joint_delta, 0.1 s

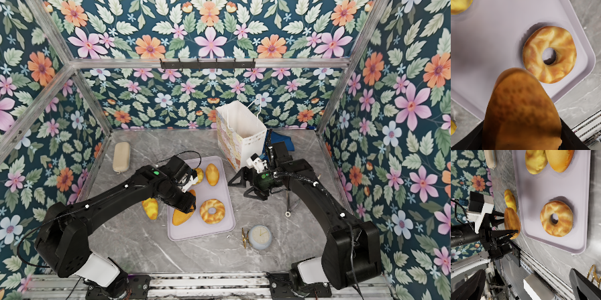R joints 15 80 65 -50 -49 28, 265 -106 204, 7 79 -61, -1 -61 -79, 90. L joints -35 89 66 -52 12 -8, 247 88 115, 8 -30 -95, -50 -84 22, 61. Camera -124 -52 893, 63 -1 -77, -1 -100 0

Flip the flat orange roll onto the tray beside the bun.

R500500500500500500499 L554471476584660507494
